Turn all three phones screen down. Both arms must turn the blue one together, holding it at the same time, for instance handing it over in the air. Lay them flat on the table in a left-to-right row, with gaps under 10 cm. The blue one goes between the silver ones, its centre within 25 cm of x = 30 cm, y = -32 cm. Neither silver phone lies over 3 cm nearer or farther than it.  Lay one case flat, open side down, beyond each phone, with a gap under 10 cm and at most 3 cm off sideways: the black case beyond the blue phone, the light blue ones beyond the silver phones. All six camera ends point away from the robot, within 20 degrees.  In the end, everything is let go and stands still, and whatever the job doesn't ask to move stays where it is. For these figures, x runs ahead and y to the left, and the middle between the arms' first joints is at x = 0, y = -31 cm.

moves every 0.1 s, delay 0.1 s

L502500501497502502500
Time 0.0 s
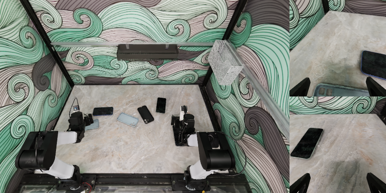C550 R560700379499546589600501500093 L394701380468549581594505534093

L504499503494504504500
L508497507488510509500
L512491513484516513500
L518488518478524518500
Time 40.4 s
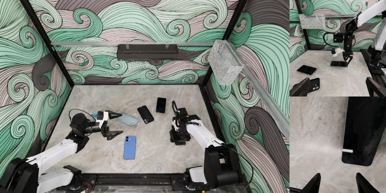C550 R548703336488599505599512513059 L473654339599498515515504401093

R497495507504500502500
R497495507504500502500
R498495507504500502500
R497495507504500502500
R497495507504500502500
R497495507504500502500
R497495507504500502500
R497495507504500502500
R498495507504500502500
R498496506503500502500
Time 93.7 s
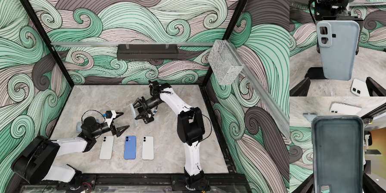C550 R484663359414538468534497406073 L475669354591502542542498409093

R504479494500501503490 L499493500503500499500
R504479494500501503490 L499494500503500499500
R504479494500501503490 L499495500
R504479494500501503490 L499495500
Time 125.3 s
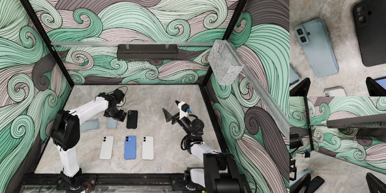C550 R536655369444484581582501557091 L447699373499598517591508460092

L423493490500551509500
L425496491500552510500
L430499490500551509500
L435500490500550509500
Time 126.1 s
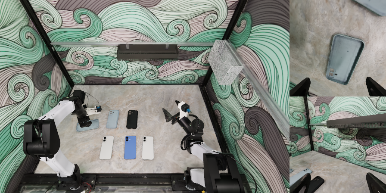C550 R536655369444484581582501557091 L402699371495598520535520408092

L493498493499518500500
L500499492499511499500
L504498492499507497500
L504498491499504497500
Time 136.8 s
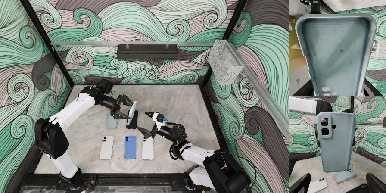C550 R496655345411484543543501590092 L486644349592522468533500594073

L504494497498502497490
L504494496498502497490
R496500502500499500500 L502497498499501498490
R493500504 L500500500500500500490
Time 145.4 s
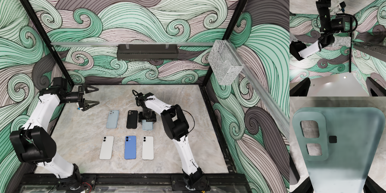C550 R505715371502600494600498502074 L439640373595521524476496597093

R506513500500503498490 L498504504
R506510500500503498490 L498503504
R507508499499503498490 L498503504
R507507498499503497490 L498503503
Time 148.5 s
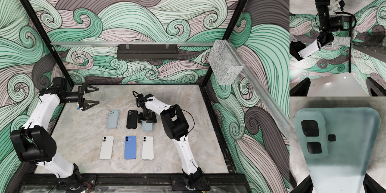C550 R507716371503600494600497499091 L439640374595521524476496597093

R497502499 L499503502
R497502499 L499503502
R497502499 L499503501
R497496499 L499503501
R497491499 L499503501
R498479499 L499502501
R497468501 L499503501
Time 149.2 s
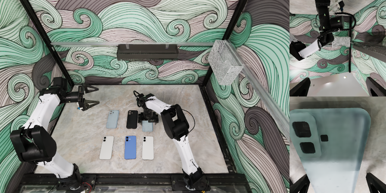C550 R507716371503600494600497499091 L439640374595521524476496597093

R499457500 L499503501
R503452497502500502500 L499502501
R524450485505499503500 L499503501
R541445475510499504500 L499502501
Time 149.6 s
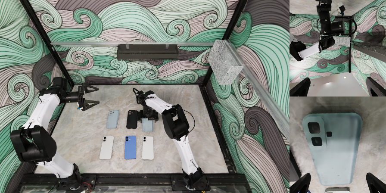C550 R508709371504600493600496499091 L439640374595521524476496597093

R564443467517499505500 L499502501
R574444471524499506500 L499503501
R576456474527497505500 L499503501
R573466478527496502500 L499502501
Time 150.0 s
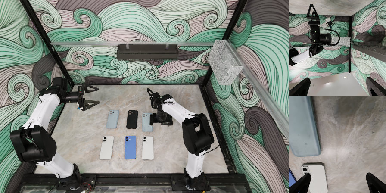C550 R533695355501600506600499495091 L439640374595521524476496597093

R555477487523495500500 L499502501
R540483493519494499500 L499503501
R518487503514494499500 L499502501
R506490506509494500500 L499502501
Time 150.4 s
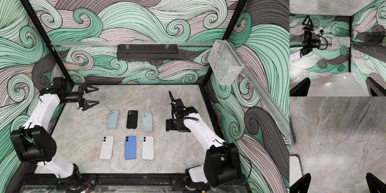C550 R549691348502597522600499495091 L439640374595521524476496597093

R499490508507495501500 L499502501
R499491507506496501500 L499502501
R499491506506498501500 L499502501
R499492506505498501500
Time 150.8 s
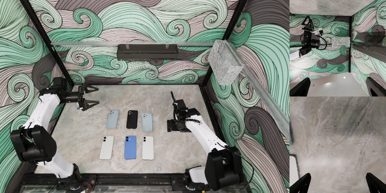C550 R549691349502597524600499498091 L439641374595521525476497597093

R499492505505498501500
R499492505505498501500
R499492505505498501500
R499492505505499501500
R499492504505499501500
R499492504505499501500
R499492504505499501500
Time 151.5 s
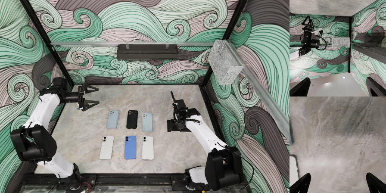C550 R549691349502597525600499498091 L439641375595521524476497597093

R498491505505499502500
R498491505505499502500
R498492504504499502500
R498492504504499501500
R499492503504499501500
R499492503504499501500
R499492503504499501500
R499492503504499501500
R498492503504499501500
R499494503503499501500
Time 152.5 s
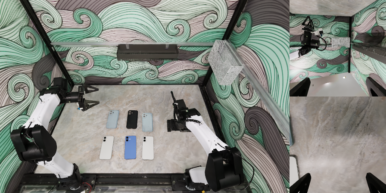C550 R549690349501596526600499498091 L439641375595521524476497597093

R499496503
R499498503
R499498503
R499498503
R499498503
R499498503
R499498503
R499498502
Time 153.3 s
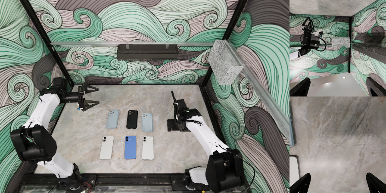C550 R549689349501596527600499498091 L439641375595521524476497597093

R499498502
R499498501
R499498501
R499498501
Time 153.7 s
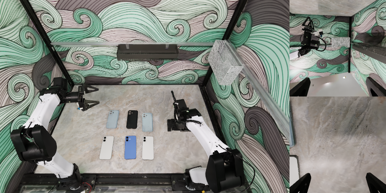C550 R549689349501596528600499499091 L439641375595521524476497597093

R499498501
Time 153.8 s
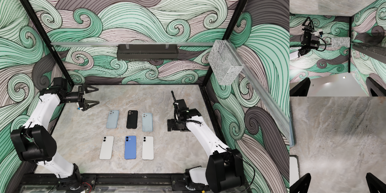C550 R549689349501596528600499499091 L439641375595521524476497597093

done
